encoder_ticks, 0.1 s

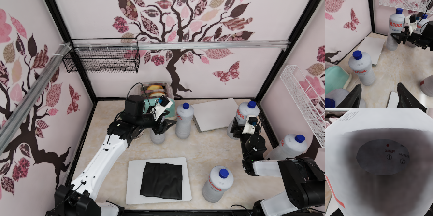R joints 6 87 22 68 14 0, 402 -304 207, 99 -14 3, -14 -99 -1, 77. L joints -21 78 74 -25 37 18, 328 65 332, 43 -81 -40, -88 -47 -1, 54. Camera -128 87 918, 66 1 -75, -1 -100 -2
2112,3037,2294,2817,2204,2046,77,1811,2931,2885,1764,2469,2258,54

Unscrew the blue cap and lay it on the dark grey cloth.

2102,3006,2273,2874,2079,2045,37,1774,3004,2995,1679,2519,2302,54
